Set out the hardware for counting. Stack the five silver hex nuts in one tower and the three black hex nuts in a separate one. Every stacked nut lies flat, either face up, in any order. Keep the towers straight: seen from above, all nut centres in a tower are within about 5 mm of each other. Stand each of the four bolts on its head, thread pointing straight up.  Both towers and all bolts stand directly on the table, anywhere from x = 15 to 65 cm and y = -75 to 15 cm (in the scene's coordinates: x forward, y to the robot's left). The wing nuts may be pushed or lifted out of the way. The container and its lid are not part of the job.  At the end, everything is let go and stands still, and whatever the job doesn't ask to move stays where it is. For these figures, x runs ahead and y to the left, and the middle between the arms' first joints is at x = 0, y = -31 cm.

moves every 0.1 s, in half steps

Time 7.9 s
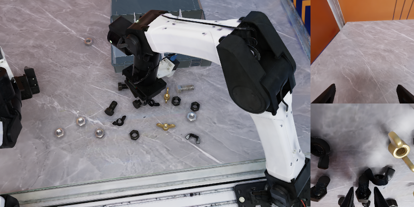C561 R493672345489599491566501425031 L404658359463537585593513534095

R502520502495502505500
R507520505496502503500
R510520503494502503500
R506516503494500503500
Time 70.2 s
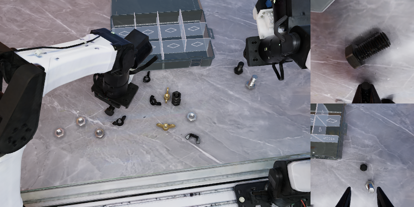C561 R566645366493582557599500513040 L474673344486599507590516459015

L478430511513488463500
L467432518520486452500
L468442526525486447500
L475454533530490443500
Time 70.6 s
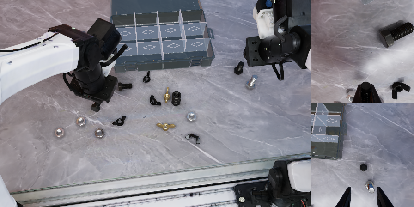C561 R566645366493582557599500513040 L465667344502599513595502469015

L483460540534494442500
L484458546540498443500
L485454552546500446500
L484450556552502446500
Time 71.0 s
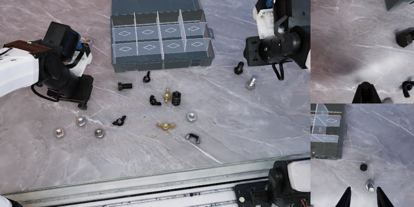C561 R566645366493582557599500513040 L455667346521595525596485476015

L484448560557504449500
L482444562563506452500
L481440566567510454500
L479434570572512459500
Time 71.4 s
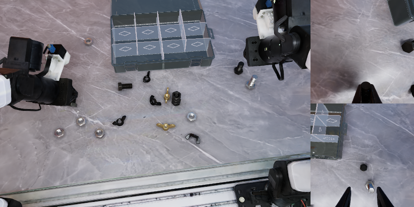C561 R566645366493582557599500513040 L447668348535583543593472477015

L476430572575514466500
L475426569581516470500
L475422569584518475500
L471420569587518481500
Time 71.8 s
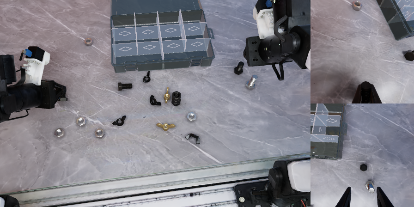C561 R566645366493582557599500513040 L438667353544565562590467471015

L469422567587520485500
L466426560586522493500
L462424558589522500500
L463422554590522506500
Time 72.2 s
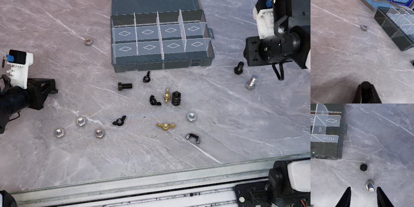C561 R566645366493582557599500513040 L430668359547545576588471462015

L461420549591522512500
L466422542586522518500
L469426534580522521500
L482440526566518519500
